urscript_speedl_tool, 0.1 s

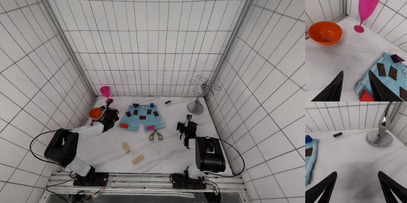R 253 813 502, 7 45 89, 100 3 -9, 93. L -336 780 543, -28 62 73, 82 -24 53, 54. Camera 880, 0 74 67, 100 1 0

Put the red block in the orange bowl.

speedl(in_tool([0.000, 0.000, 0.000, 0.00, 0.00, 0.00]), a=5) # right
rq_move(0) # right
speedl(in_tool([-0.061, 0.044, -0.029, 0.41, -0.39, -0.41]), a=5) # left
rq_move(106) # left
